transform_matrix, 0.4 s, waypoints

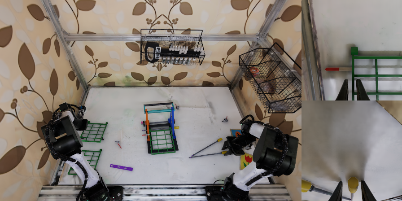R 211 -360 17, -4 32 -95, -99 -13 0, 28. L 367 485 33, 33 -3 -94, -7 -100 1, 12. Camera -130 63 898, 63 0 -77, 0 -100 0
right matrix: 0.120 -0.992 -0.043 0.211 -0.939 -0.127 0.320 -0.360 -0.323 0.002 -0.946 0.017; gripper: 0.028
left matrix: 0.942 -0.075 0.327 0.367 -0.069 -0.997 -0.030 0.485 0.328 0.006 -0.945 0.033; gripper: 0.012

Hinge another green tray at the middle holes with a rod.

right matrix: 0.097 -0.993 -0.066 0.206 -0.938 -0.113 0.329 -0.357 -0.334 0.030 -0.942 0.027; gripper: 0.000
left matrix: 0.951 -0.066 0.302 0.361 -0.055 -0.998 -0.043 0.481 0.304 0.024 -0.952 0.040; gripper: 0.000
